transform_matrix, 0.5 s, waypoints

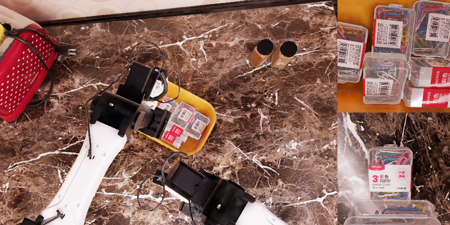R 209 -40 119, 7 14 -99, 88 -48 -1, 49. L 403 47 140, 13 -24 -96, -53 -84 14, 66. Camera 232 16 951, 22 -2 -98, -11 -99 -1
right matrix: 0.476 0.877 0.067 0.209 0.865 -0.480 0.145 -0.040 0.159 -0.011 -0.987 0.119; gripper: 0.049
left matrix: 0.840 -0.528 0.126 0.403 -0.492 -0.838 -0.237 0.047 0.231 0.137 -0.963 0.140; gripper: 0.066

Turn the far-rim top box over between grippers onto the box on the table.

right matrix: 0.500 0.866 -0.015 0.199 0.866 -0.500 -0.009 -0.053 -0.015 -0.008 -1.000 0.106; gripper: 0.037
left matrix: 0.813 -0.578 0.071 0.400 -0.572 -0.816 -0.088 0.055 0.109 0.031 -0.994 0.122; gripper: 0.065
